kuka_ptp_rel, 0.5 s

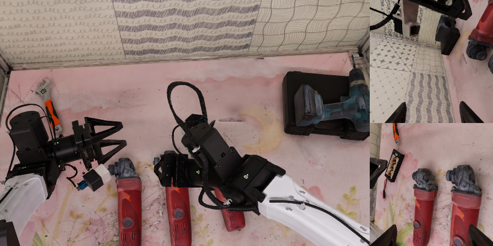R joints 47 106 89 -32 -8 45, 321 82 178, 32 56 -76, 18 -82 -54, 82. L joints 10 100 54 17 79 106, 391 208 203, 34 -94 -7, -23 -1 -97, 59. Camera 59 60 899, 46 0 -89, 0 -100 0

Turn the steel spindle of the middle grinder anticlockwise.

R: PTP_REL {A1 0.03, A2 -0.02, A3 -0.35, A4 0.56, A5 -0.22, A6 -0.49}
L: PTP_REL {A1 -0.07, A2 -0.05, A3 0.27, A4 -1.08, A5 -0.09, A6 0.59}
L: GRIP(60.1)
